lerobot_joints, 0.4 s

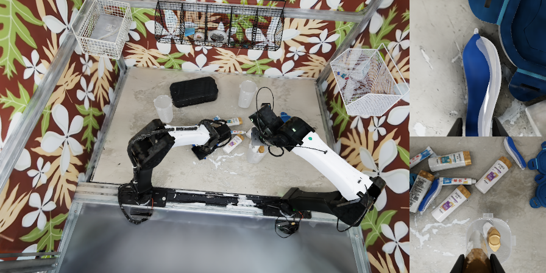R joints 45 70 73 -70 19 37, 223 -153 222, 48 3 -88, 9 -100 1, 25. L joints -52 107 67 -50 -12 -96, 223 70 18, 15 13 -98, 68 -73 1, 27. Camera -178 43 944, 47 2 -88, 7 -100 2
{"right_j1.pos": 45.4, "right_j2.pos": 69.9, "right_j3.pos": 73.1, "right_j4.pos": -70.1, "right_j5.pos": 19.1, "right_j6.pos": 36.8, "right_grip.pos": 26, "left_j1.pos": -52.4, "left_j2.pos": 107.2, "left_j3.pos": 67.1, "left_j4.pos": -50.5, "left_j5.pos": -11.8, "left_j6.pos": -95.8, "left_grip.pos": 29}

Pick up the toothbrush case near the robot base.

{"right_j1.pos": 44.8, "right_j2.pos": 66.0, "right_j3.pos": 62.2, "right_j4.pos": -60.0, "right_j5.pos": 18.7, "right_j6.pos": 36.0, "right_grip.pos": 21, "left_j1.pos": -52.5, "left_j2.pos": 106.7, "left_j3.pos": 66.9, "left_j4.pos": -51.0, "left_j5.pos": -11.9, "left_j6.pos": -95.2, "left_grip.pos": 15}
